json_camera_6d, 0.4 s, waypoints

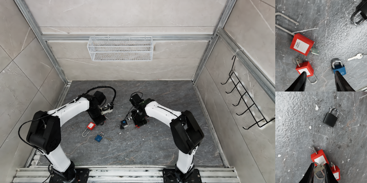R -13 201 872, -27 55 79, -41 -81 42, 16. L -249 196 879, 1 63 77, 66 58 -48, 52. Camera 880, 0 -65 -76
{"right": {"position": [-0.013, 0.201, 0.872], "rotation": [-0.871, 0.214, -0.443, -0.412, -0.807, 0.422], "gripper": 0.016}, "left": {"position": [-0.249, 0.196, 0.879], "rotation": [0.754, -0.514, 0.409, 0.657, 0.578, -0.484], "gripper": 0.052}}

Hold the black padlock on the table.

{"right": {"position": [-0.012, 0.150, 0.848], "rotation": [-0.817, 0.064, -0.573, -0.263, -0.925, 0.273], "gripper": 0.001}, "left": {"position": [-0.198, 0.200, 0.876], "rotation": [0.903, -0.326, 0.279, 0.429, 0.688, -0.585], "gripper": 0.052}}
